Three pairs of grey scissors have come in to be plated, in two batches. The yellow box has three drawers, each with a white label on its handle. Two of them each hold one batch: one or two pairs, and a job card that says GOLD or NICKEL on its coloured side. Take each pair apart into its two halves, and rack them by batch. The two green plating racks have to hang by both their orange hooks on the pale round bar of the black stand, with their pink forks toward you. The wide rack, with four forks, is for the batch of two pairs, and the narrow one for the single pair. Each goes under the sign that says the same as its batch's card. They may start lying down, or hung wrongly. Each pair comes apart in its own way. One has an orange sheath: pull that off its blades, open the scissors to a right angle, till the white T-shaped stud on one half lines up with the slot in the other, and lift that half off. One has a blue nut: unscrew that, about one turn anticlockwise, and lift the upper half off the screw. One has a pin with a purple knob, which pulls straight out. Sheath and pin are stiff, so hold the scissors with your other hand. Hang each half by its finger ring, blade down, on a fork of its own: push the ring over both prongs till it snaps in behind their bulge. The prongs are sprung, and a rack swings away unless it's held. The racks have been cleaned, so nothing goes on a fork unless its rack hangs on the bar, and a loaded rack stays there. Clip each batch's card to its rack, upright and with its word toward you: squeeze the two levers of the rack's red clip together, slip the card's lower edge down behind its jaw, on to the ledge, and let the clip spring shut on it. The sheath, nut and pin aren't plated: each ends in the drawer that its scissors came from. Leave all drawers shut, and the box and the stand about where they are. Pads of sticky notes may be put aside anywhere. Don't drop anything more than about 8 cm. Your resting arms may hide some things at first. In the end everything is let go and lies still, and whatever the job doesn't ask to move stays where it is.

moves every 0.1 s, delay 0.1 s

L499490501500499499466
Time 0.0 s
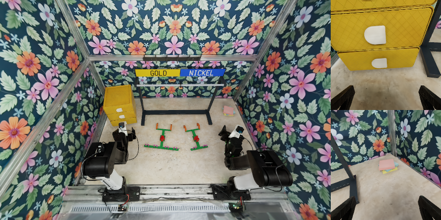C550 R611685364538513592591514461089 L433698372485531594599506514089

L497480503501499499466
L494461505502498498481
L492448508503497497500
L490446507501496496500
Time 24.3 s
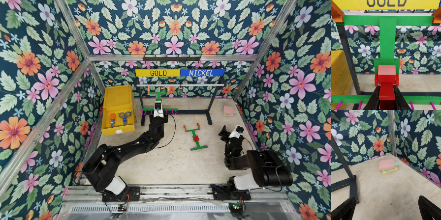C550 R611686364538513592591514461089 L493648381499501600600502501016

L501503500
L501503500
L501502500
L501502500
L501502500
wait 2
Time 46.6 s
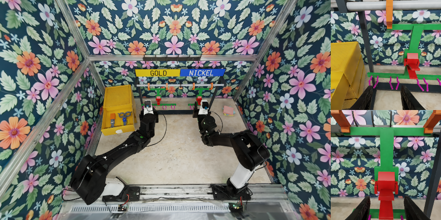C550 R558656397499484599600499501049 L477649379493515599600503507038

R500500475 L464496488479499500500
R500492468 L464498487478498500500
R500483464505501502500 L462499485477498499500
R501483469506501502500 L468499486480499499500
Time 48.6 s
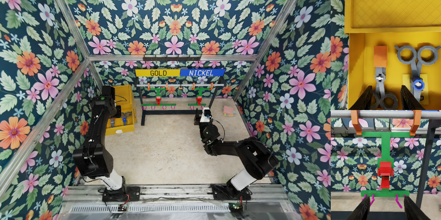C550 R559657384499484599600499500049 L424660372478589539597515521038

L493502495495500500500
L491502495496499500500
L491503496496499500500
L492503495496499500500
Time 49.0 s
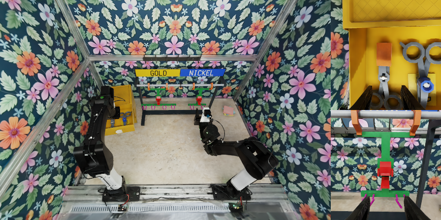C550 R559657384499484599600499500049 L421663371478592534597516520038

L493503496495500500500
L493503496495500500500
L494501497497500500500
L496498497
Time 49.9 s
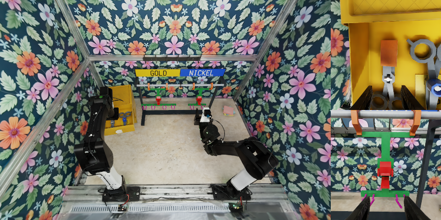C550 R559657384499484599600499500049 L419665370478593529597517520038

L499496499
L500497499
hold
hold
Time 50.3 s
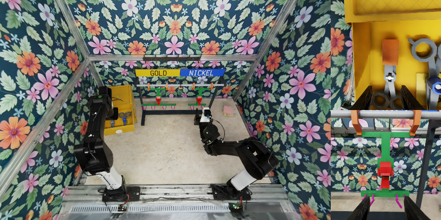C550 R559657384499484599600499500049 L418665369478593529597517520038

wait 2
L500507500
L500514500
L499516500
L499515500
L499510502
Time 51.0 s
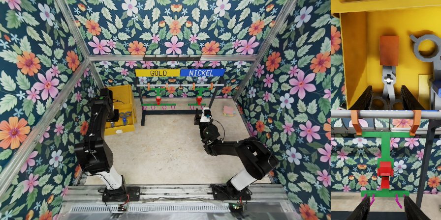C550 R559657384499484599600499500049 L419669369478594526597517519038

L499509502
L500507502
L500506502503501500500
L500506501
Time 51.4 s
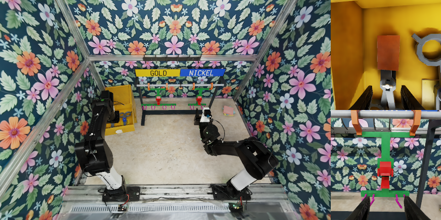C550 R559657384499484599600499500049 L418673369478594526597517519038

L500506500
L500506500
L500503501
hold
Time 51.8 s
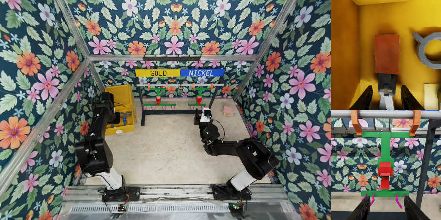C550 R559657384499484599600499500049 L418675369479594527597516519038

hold
hold
hold
hold
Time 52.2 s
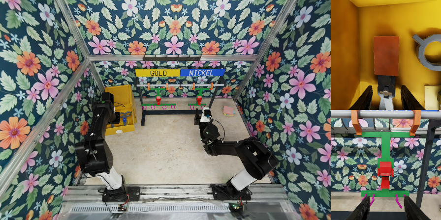C550 R559657384499484599600499500049 L418675370479594528597516519038

L500499499501500500471
L500500499500500500471
L500501500500500500485
L500501500499500500487
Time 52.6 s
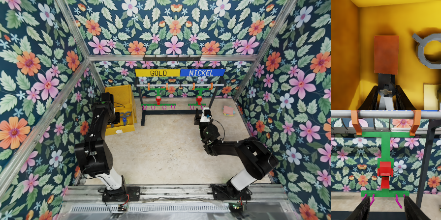C550 R559657384499484599600499500049 L418675369479593529597516519024

L500501500499500500487
L500501500500500500487
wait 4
L502491502
L505480504
L505462505
L505449507
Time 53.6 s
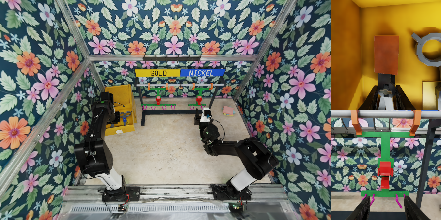C550 R559657384499484599600499500049 L418672370479593529597516519024

L504455503
L505467496495499500490
L505487492493499499490
L504499493493499499490
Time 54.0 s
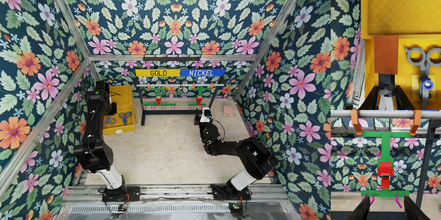C550 R559657384499484599600499500049 L418655372478591534597516520024

L503505495494499500490
L503504499496499500490
L514496498498503500490
L526489496499508500490
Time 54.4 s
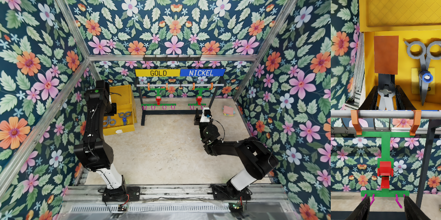C550 R559657384499484599600499500049 L419655370479593529597516519024

L537485491500512501490
L541482487500514501490
L542479483501514501490
L529480484502510501490
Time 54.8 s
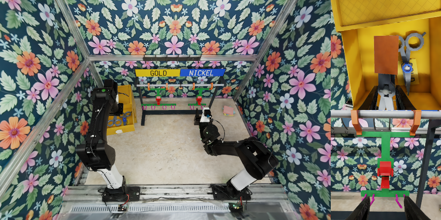C550 R559657384499484599600499500049 L431654369483594530598516506024

L529482484502511500490
L532485484502512500490
L539487483502515500490
L532489486501512500490
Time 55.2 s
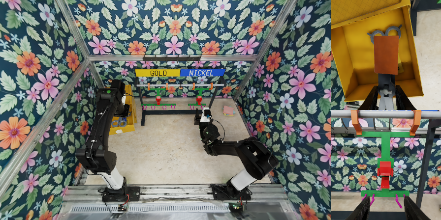C550 R559657384499484599600499500049 L441650365487594532599516494024

L531495485501512500490
L533500484500513500490
L539502483500515500490
L532499487501512500490
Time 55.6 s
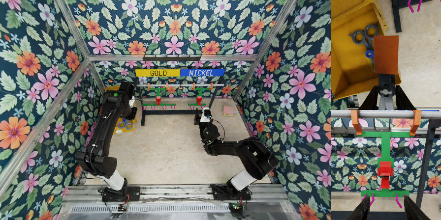C550 R559657384499484599600499500049 L452649360491594533597516480024

L530501489502511500490
L532505489502511500490
L538509487503513499490
L530505491503511499490
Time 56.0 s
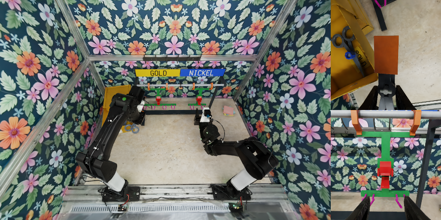C550 R559657384499484599600499500049 L464652356496594532593516466024

L528506493504509499490
L530508494504509498490
L536514491504512499490
L529509493504509498490
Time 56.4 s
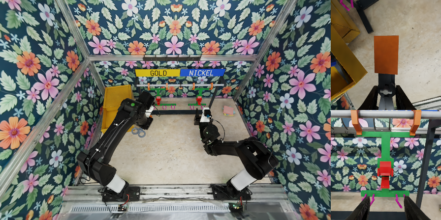C550 R559657384499484599600499500049 L474657352500595532588516454024

L527510495504508498490
L529512496505508497490
L533518493504510498490
L528512495504508498490
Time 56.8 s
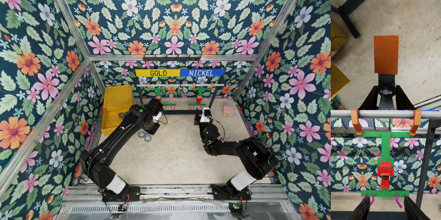C550 R559657384499484599600499500049 L483663349503595532582516444024

L527513497504507497490
L528516497504508497490
L533524494503509498490
L527517495503508498490
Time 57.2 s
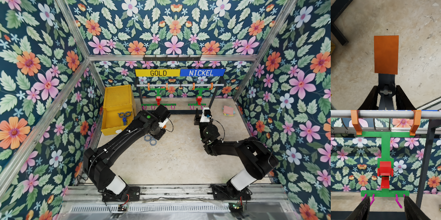C550 R559657384499484599600499500049 L491670345507595532576516436024

L528518498504507497490
L529523499503508498490
L533531496502510499490
L528524497502508499490
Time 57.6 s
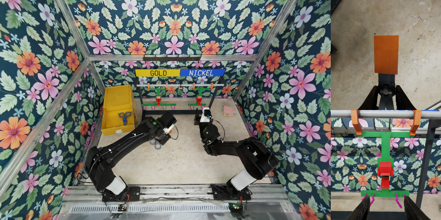C550 R559657384499484599600499500049 L499676343511594532570516430024

L527526498502508499490
L528527498502508498490
L532533496502510498490
L526528497501508499490
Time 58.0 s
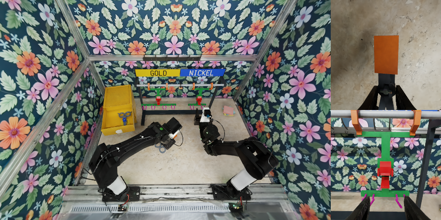C550 R559657384499484599600499500049 L506685340514594531564516425024

L527527497502508498490
L529528497502509497490
L532534494501510498490
L526529495501508499490
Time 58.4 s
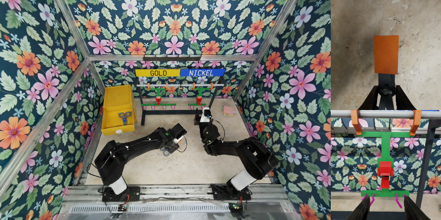C550 R559657384499484599600499500049 L513694338516594531558516420024

L522527497501507498490
L517524499501505497490
L516525499501505498490
L514525498501504499490
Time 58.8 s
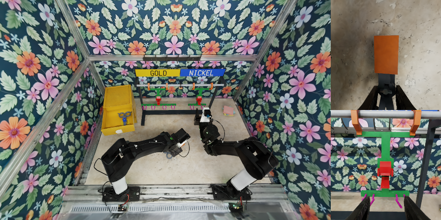C550 R559657384499484599600499500049 L518702337518594530553516417024

L513521497501504499490
L510514498501503498490
L508512500501503499490
L506512500
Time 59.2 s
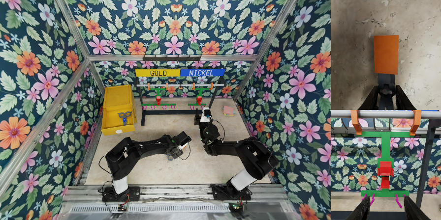C550 R559657384499484599600499500049 L520708337519593530551516416024

L505514499
L503515498
L503515498
L503513498
